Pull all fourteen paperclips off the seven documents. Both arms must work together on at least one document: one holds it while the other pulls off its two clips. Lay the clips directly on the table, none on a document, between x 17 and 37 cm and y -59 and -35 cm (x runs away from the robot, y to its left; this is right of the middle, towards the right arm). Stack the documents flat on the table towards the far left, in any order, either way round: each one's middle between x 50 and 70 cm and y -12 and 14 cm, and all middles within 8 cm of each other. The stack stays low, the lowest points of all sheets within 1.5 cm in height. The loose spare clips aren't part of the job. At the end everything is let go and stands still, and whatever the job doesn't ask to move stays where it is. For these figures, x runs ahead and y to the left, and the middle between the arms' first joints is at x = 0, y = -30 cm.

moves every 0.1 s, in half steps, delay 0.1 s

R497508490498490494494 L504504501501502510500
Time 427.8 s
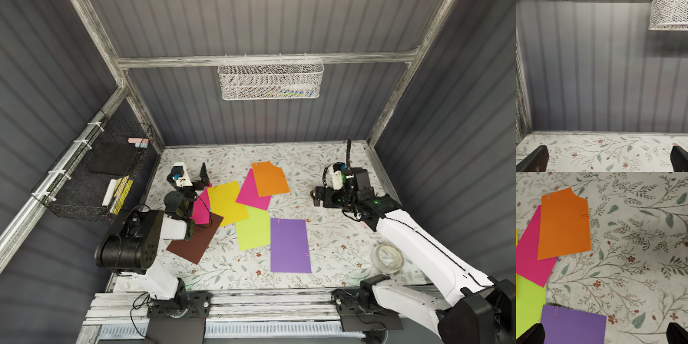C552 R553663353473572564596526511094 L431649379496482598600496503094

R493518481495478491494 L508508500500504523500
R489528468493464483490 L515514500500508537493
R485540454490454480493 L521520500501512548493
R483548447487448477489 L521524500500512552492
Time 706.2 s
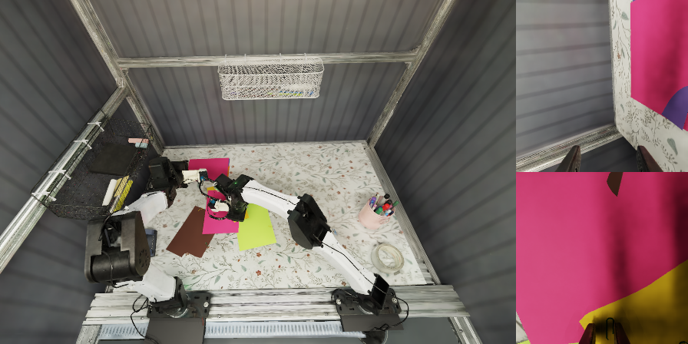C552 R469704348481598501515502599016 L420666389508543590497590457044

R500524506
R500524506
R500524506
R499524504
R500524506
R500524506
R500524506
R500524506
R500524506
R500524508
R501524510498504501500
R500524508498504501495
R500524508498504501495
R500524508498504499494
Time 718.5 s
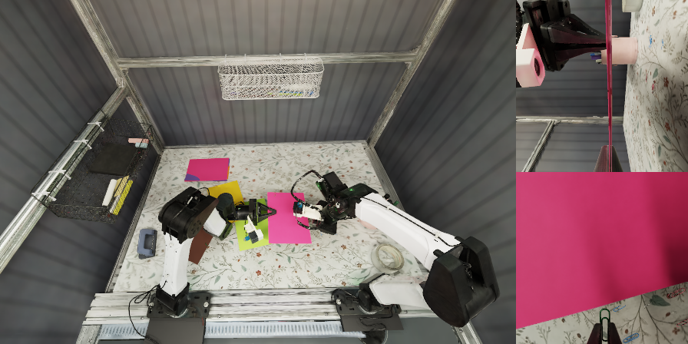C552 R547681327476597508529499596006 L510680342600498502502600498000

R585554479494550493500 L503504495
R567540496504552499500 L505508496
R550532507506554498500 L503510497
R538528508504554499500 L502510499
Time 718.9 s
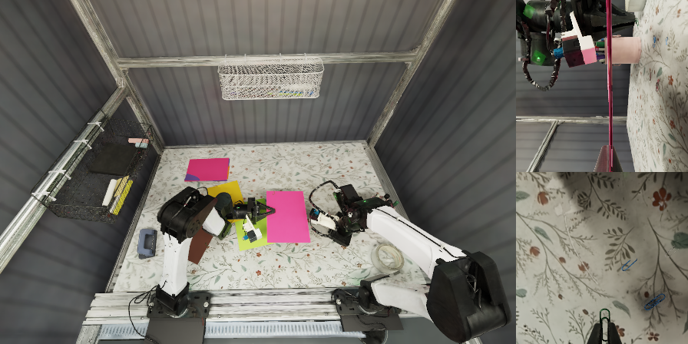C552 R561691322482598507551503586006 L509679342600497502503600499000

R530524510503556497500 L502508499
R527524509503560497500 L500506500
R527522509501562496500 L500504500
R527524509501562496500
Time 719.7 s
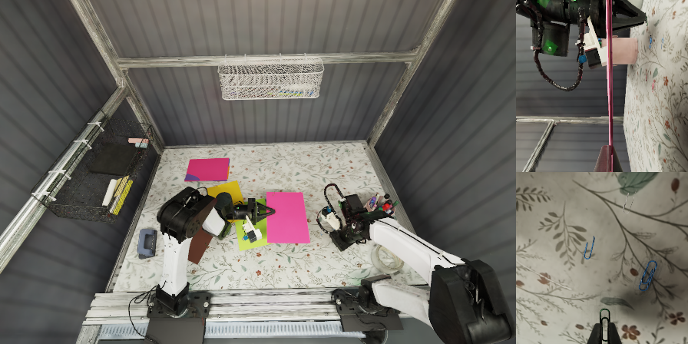C552 R567698321489598515587503548006 L509680342600499502502600498000

R524516510503544497500
R521518509503534495500
R517518510503522495500
R515520508503516495500
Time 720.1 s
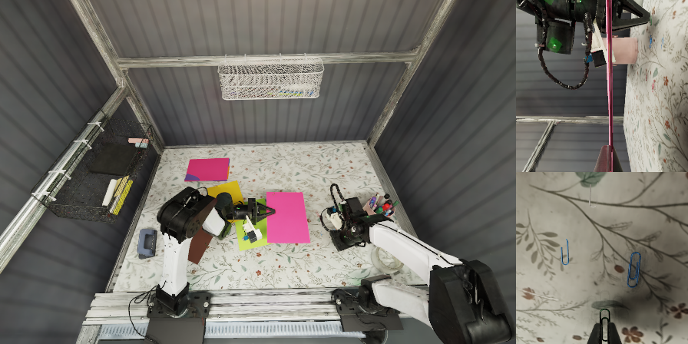C552 R568701322491598517595504531006 L509680342600499502502600498001

R513522509501510496500
R512522507498508494500
R512516507498506494500
R514510506500506494500
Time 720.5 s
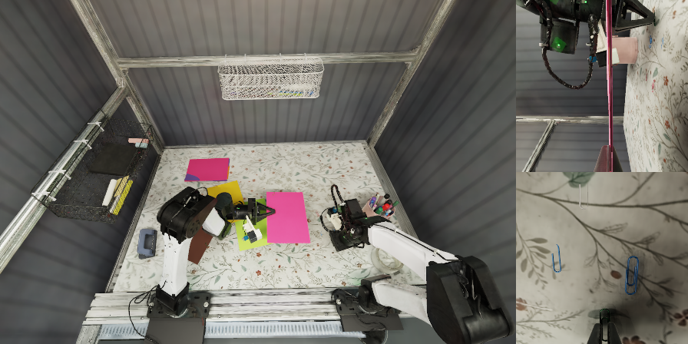C552 R568703322491598517596504528006 L509680342600499502501600498001

R514508505500506494500
R513508503500504494500
R513506503498504494500
R513506501498504494500
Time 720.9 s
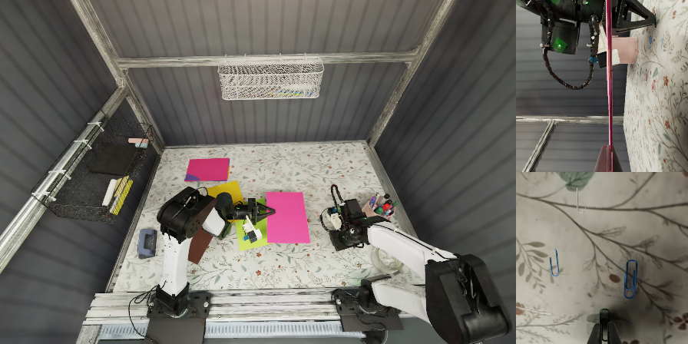C552 R569703322491598518596503528006 L509680342600499502501600498001

R511506501499504496500
R509504502
R504502501
hold
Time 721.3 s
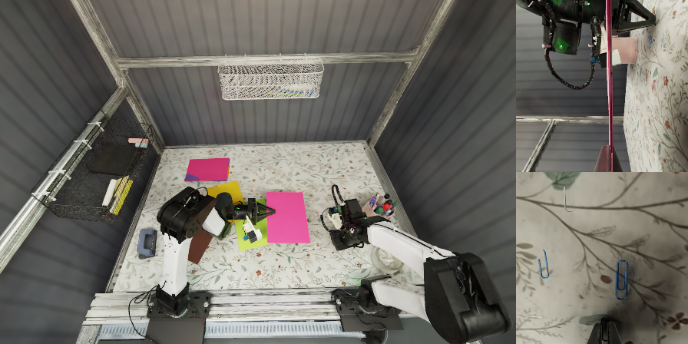C552 R570704323494598518596502526006 L509680342600499502501600498001

hold
hold
R499500498500500500514
R499500498500500500511
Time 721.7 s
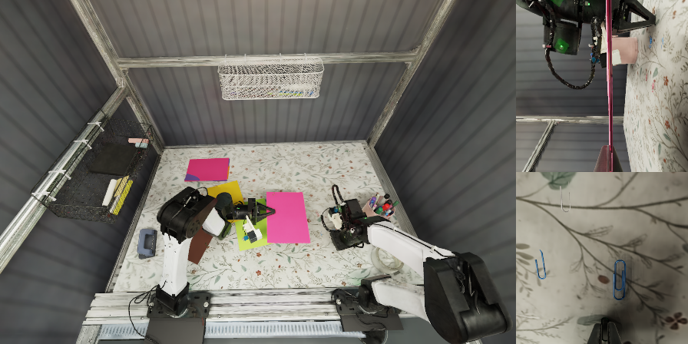C552 R570704323494598518597501526009 L509680342600499502502600498001

R500500500500500500506
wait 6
R498482501
R499464502
R492430525500508500500
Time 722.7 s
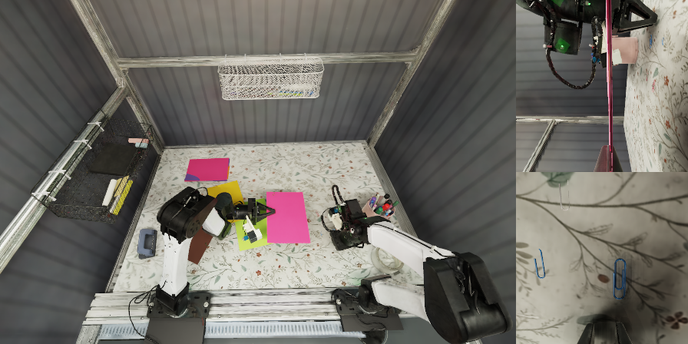C552 R570704322494598518597501526018 L509680342600498502502600498001

R486398547502516499500
R479380568502524499500
R476382565496530499500
R474398555489534499500
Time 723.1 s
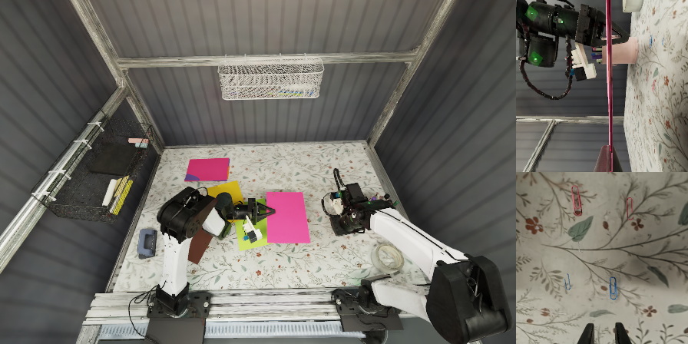C552 R568688333494597523598501519018 L509680342600498502502600498001

R468404550487536499500
R455430539489530497500
R444452530489526497500
R447474517491520496500
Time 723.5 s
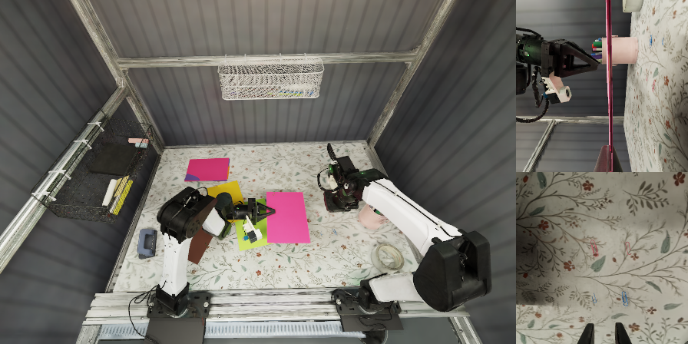C552 R560673345496597522600502505018 L509680342600498502502600498001

R442486516493518496500
R437490521495518497500
R424492527498516499500
R446494521499514498500
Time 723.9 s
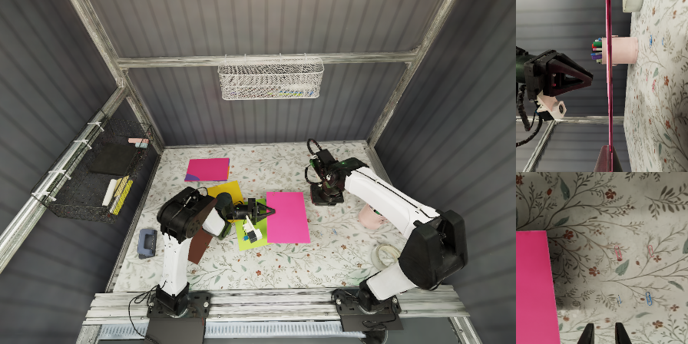C552 R549671349499598519600502498018 L509680342600498502502600498001

R446494521499514498500
R442492524501514498500
R424492531501512498500
R442496522501510498500
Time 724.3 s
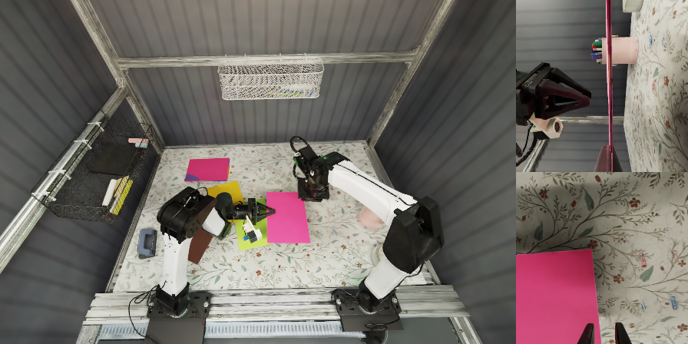C552 R539671353499598519600502493018 L509680342600498502502600498001

R444496522499512496500
R444496522499512496500
R425494531499512496500
R443498518499510496500
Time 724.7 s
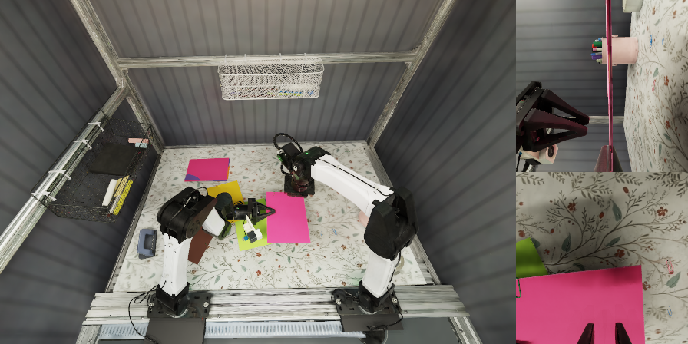C552 R528671358500598519599503489018 L509680342600498502502600498001

R451502511498510494500
R462504506498510494500
R458504512498508494500
R459506509498506494500
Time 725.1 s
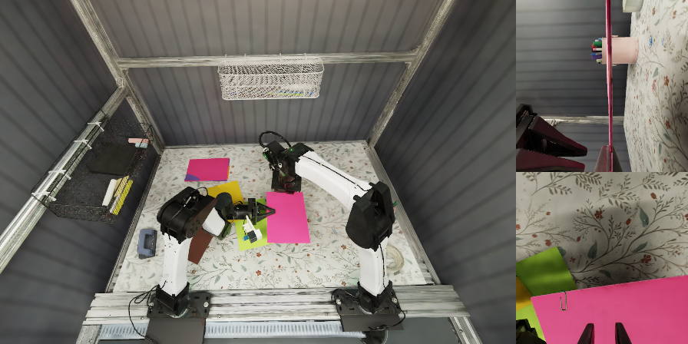C552 R518672362500598519599503485018 L509680342600498502502600498001

R476504502498504494500
R482506497498504494500
R488508495498502494500
R485508498
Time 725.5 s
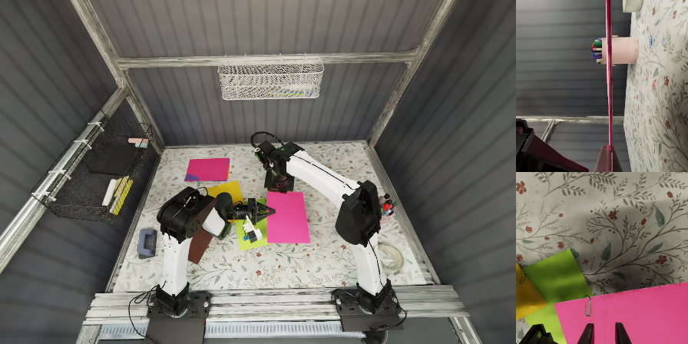C552 R513673363500598519599503483018 L509680342600498502502600498001

R483512498
R483510498
R483510498
R483508498
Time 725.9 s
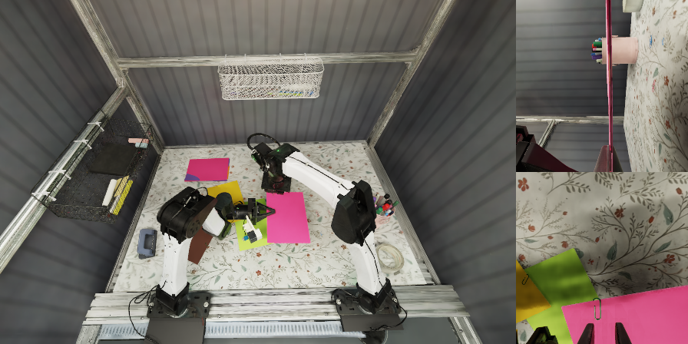C552 R510674363501598518599502483018 L509680342600498502502600498001

R489506499
R494504500
R499502498
hold
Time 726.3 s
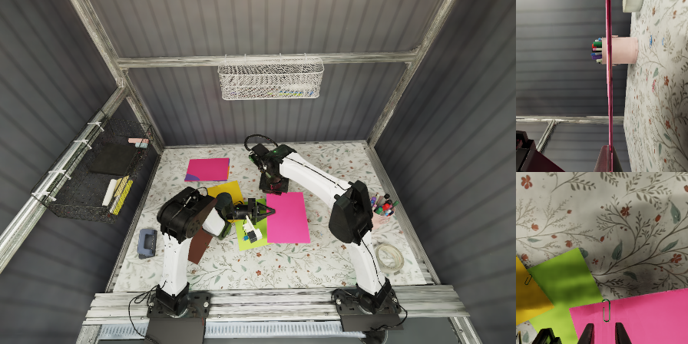C552 R509675362501598518598502483018 L509680342600498502502600498001

hold
R504504501502500493500
R507508504504498491500
R507508504502498493500
R505506503
R504510501
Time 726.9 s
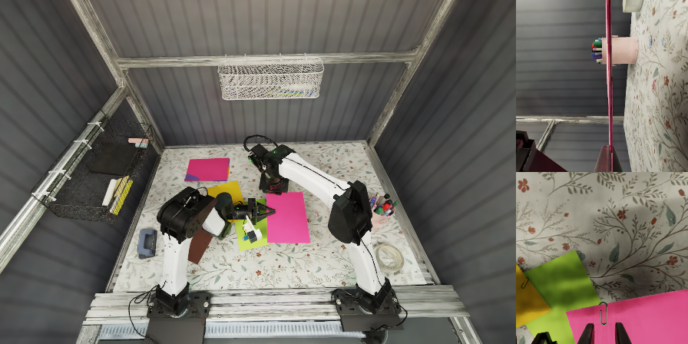C552 R509676363503598520598500483018 L509680342600498502502600498001

R502512499
R502516499
R504518499
R504520499
R502520499
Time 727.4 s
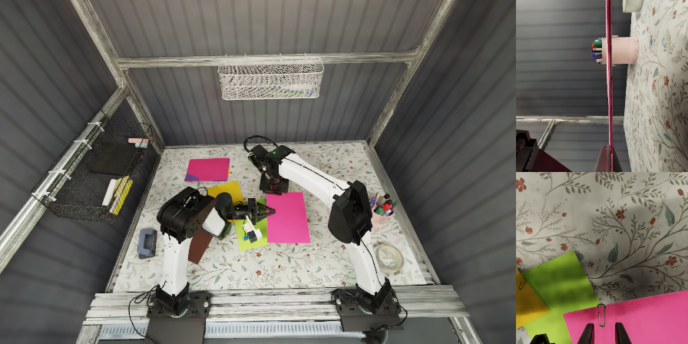C552 R510676363504598519598500483018 L509680342600498502502600498001

R502518499
R502520499
R502520499
R502520501
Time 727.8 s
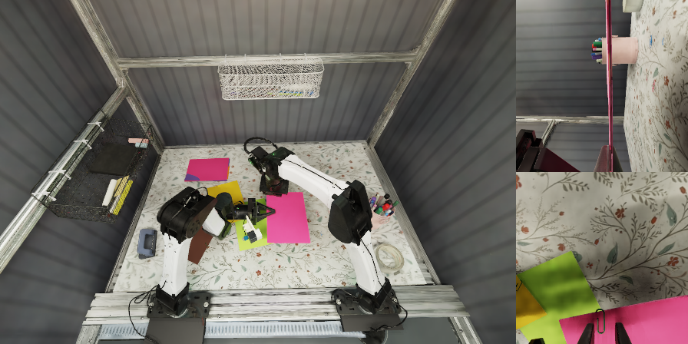C552 R510678363504598519598499483018 L509680342600498502502600497001

R502522499
R502522499
R502524499 L502496499
R504524499 L502492501506502498500
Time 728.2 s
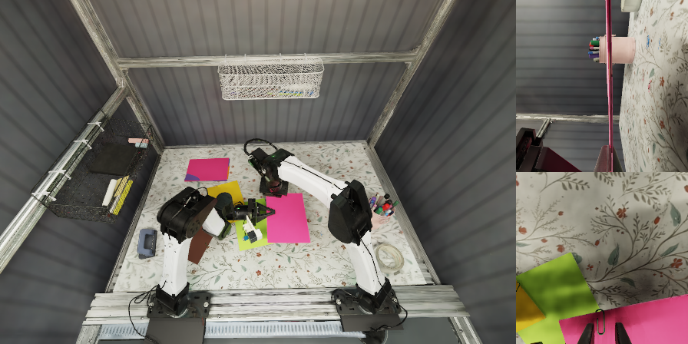C552 R510680363504598519599499483018 L509681342600500503500600494000

R504520499 L502490499508502498500
R504516499 L502488499510502497500
R504512499 L502486499511502495500
R504512499 L502486499511502495500
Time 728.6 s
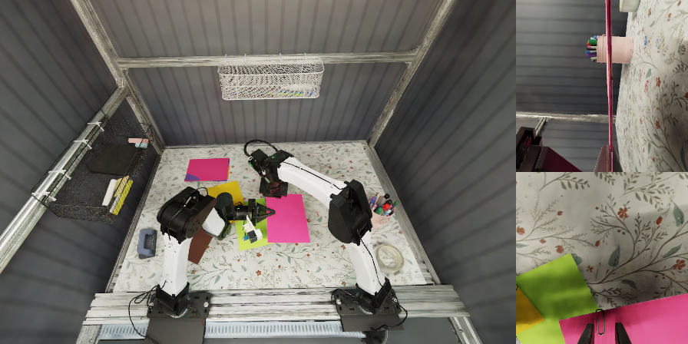C552 R509681363504598519599499483017 L509682342600501503499600492000

R504512499 L502486499511502495500
R504512499 L502484499509502495500
R504512499 L502484499509502495500
R504510499 L502484499509502495500
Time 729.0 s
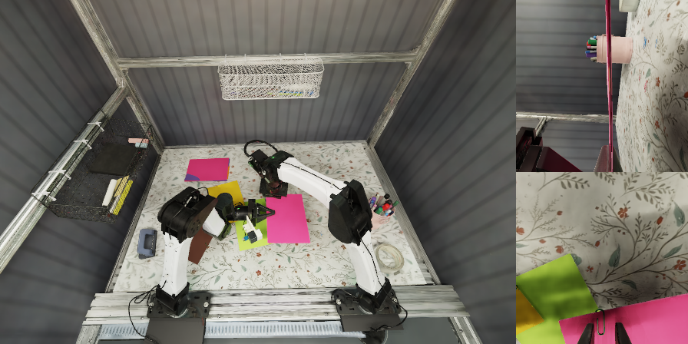C552 R509682363504598519599500483017 L509682342600501503500600492000

R504508499 L502482499512502497500
R504508499 L502482501512502497500
R504506499 L502482499512502497500
R504508499 L502482499509502495500
R504506499 L502484501509502495500
R504506499 L502484499509502495500
R504508499 L502484499509502495500
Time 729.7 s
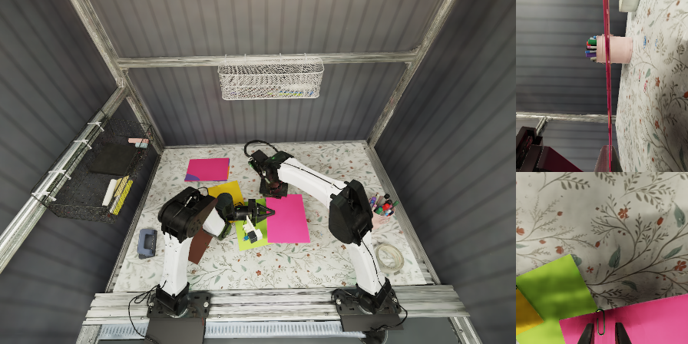C552 R509682363504598520599500483017 L509682342600501503500600492000

R504510499 L500486500510500497500
R503510497 L500486500510500497500
R503510497 L500486500508500498500
R503510497 L500486500507500496500
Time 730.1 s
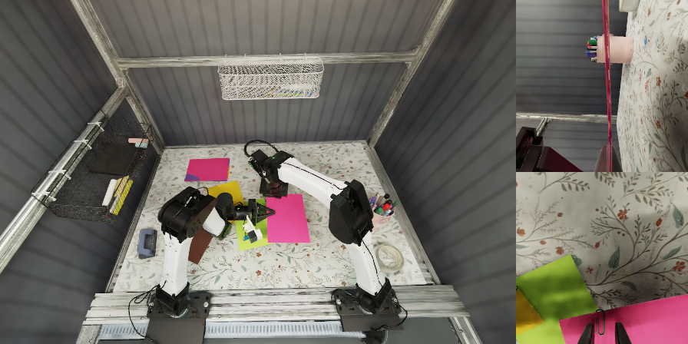C552 R510681363504598520599500483017 L509682342600500503500600493000

R503510497 L500486500505500496500
R503510497 L500486500505500496500
R503510497 L500486500505500496500
R503510497 L500486500505500496500
R503510497 L500486500505500496500
R503510497 L500486500505500496500
R501512498 L500486500505500496500
R498510499 L500486500505500496500
R498510499497500497495 L500488500505500496500
R498510499497500497495 L500488500507500496500
R499512498497500497494 L500488500507500496500
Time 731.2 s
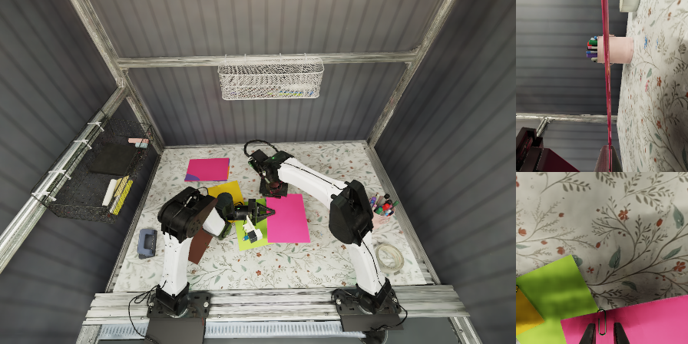C552 R509681363504598521599500483014 L509682342600500503500600493000

R501514498495500497495 L500490500506500498500
R504514499 L500492500506500498500
R504514499495502497500 L501492502506498498500
R503514497495502497500 L501492502506498498500
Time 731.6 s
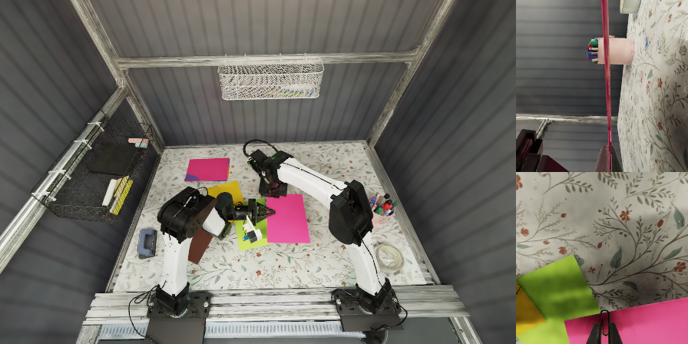C552 R509681363504598522599500484007 L509681342600500502500600493000

R503516497495502497500 L501492502506498498500
R503516497495502497500 L501492502506498498500
R503514497495502497495 L501492502508498498500
R503514497495500497495 L501494502508500498500
R503514497493500498495 L501494502508500498500
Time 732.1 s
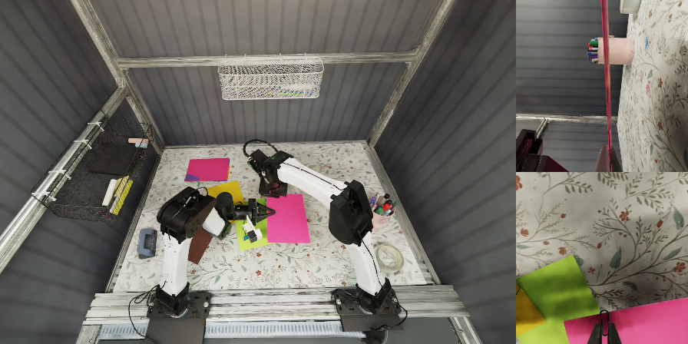C552 R509681363504598522599500484006 L509681342600500502500600493000

R503514497493502498495 L501492502507500496500
R503514497493502498495 L501492502505500496500
R501514498494502500506 L500492500505500496500
R501514498 L500492500505500496500
R501514498 L500492500505500496500
R501514498494502500500 L500492500505500496500
R503514495493502498500 L500492500505500496500
R503514495493500498500 L500492500505500496500
R501514498493500498500 L500492500505500496500
R501514498 L500492500505500496500
R501514498 L500492500505500496500
R501514498 L500492500505500496500
R501516498 L500492500
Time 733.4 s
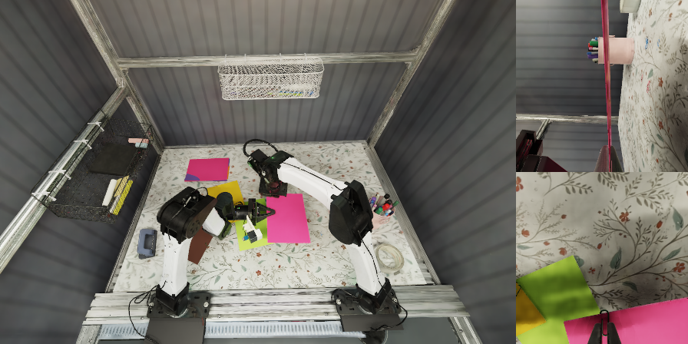C552 R509681363504597522599500484006 L509681342600500502500600494000

R499516498 L501492502505500496500
R501514504498500499500 L500494500505500496500
R501514512502500499500 L500492500508500498500
R503514520504500499500 L500492500508500498500
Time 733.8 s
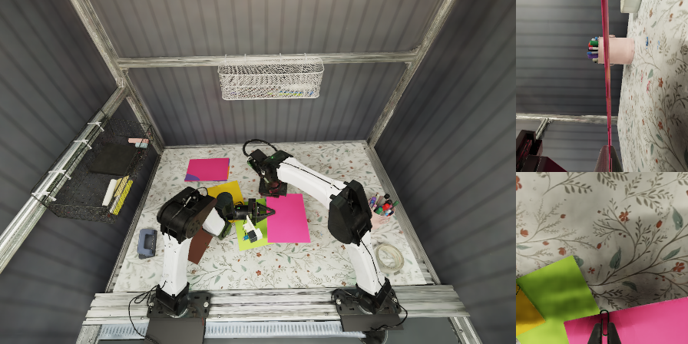C552 R509681363505598521599499484006 L509681342600500502500600493000

R504514528506500498500 L500492500508500498500
R507514540506500498500 L500492500508500498500
R509514554506502498500 L500494500508500498500
R514514567506502498500 L499492496508502498500
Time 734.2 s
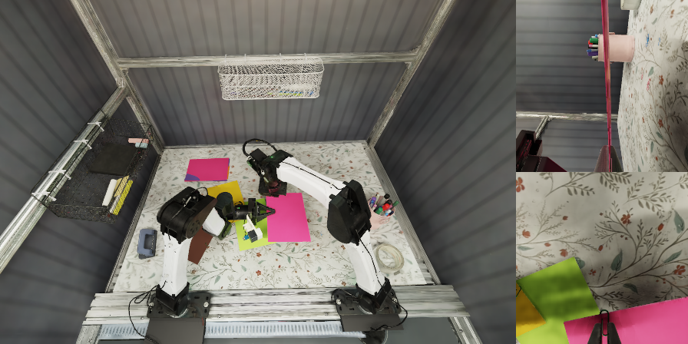C552 R509681364504598522599499485006 L509681343600500504500600493000

R521514577506504498500 L499494490508506498500
R553516573506498498500 L500494485508508498500
R581518553501492498500 L501494487505506496500
R572510528499490498500 L498504494
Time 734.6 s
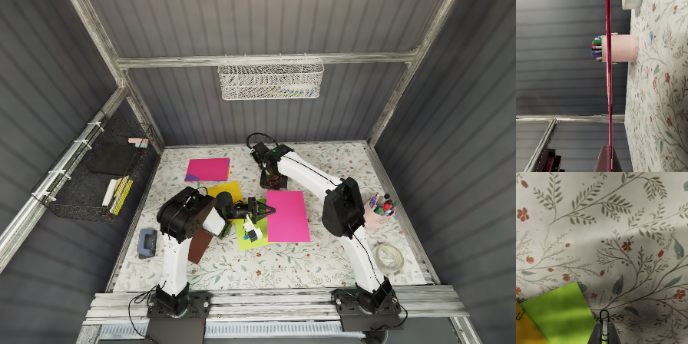C552 R512684374505597522599499485006 L510678342600497500503600503000

R564482516502484501500 L493530512477490506500
R554452514509480510500 L491540519470486510500
R561442512510476514500 L491546519466488511500
R542432517512482515500 L494548516464490514500
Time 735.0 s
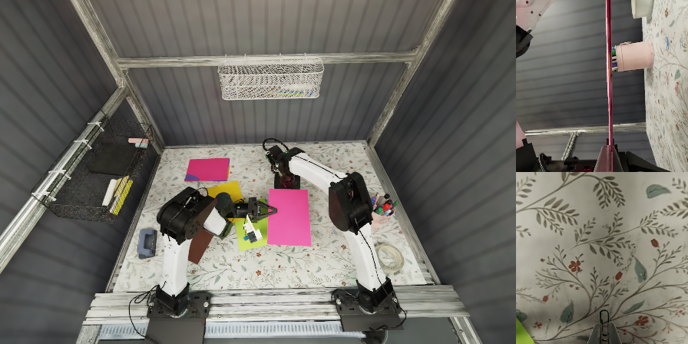C552 R526692375509598516599492490006 L511674340600493496507599512001

R551434519514482513500 L471546514466488513500
R553444510512478513500 L451544511469488515500
R558450501509476512500 L441538504473490514500
R553450481509478512500 L430522509478490512500
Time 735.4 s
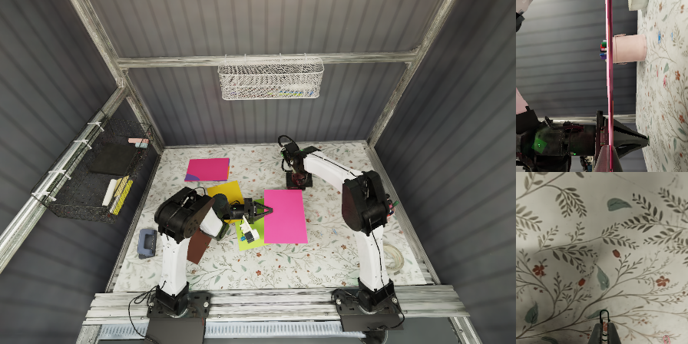C552 R537691376506599516600494497006 L506676341600495502505600505001

R547454466511482509500 L421514513482488511500
R534460451508482508500 L417516516484486511500
R516462446513484509500 L428524509480488510500
R508464446516488512500 L441530504476492511500
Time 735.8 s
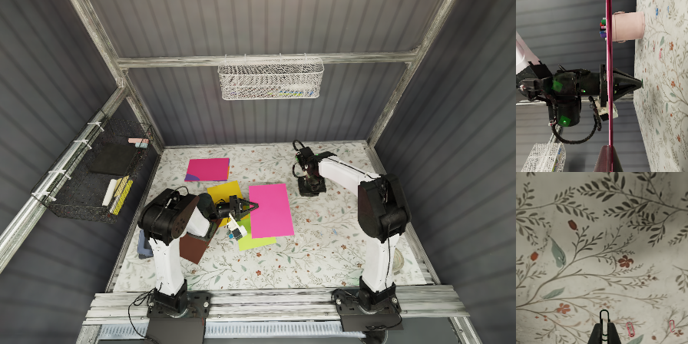C552 R548692368505599512600494504006 L492674346599496514503600507001

R506468438518490512500 L443532505475492509500
R499462465518494512500 L463530502477496508500
R495466468518494512500 L467534507475492507500
R493472460518494512500 L469536515473488507500
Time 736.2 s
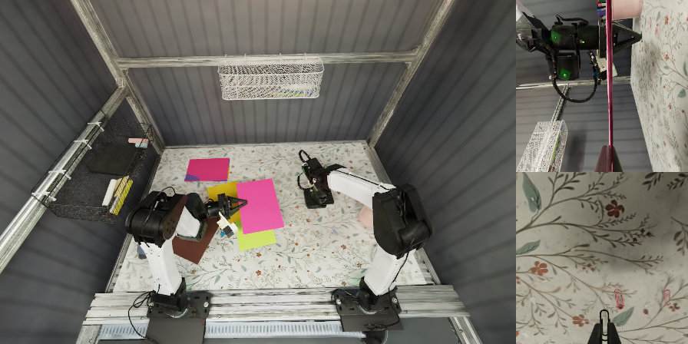C552 R552693356504599512600495507006 L482674349597497524501600507001

R498478438516492512500 L461536523471480508500
R498478432515492510500 L454536537471472508500
R497480437518492512500 L454540546471468508500
R493482452518494512500 L462542542471472506500
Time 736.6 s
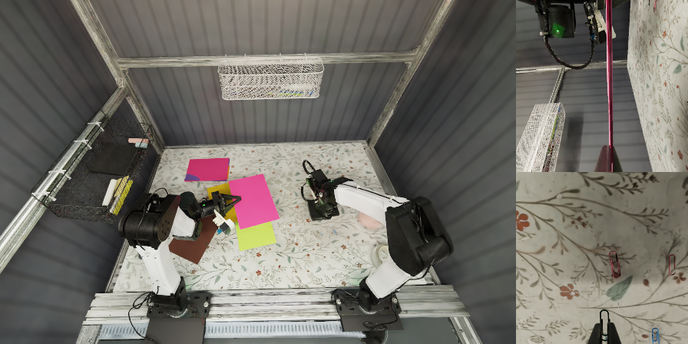C552 R554696343504599513599495510006 L476674354593499536499600505001

R496486454515492510500 L456544550469468507500
R495490458515488510500 L451542557471464506500
R492488471513490511500 L461536546472472505500
R491488475513488511500 L458536551474470505500
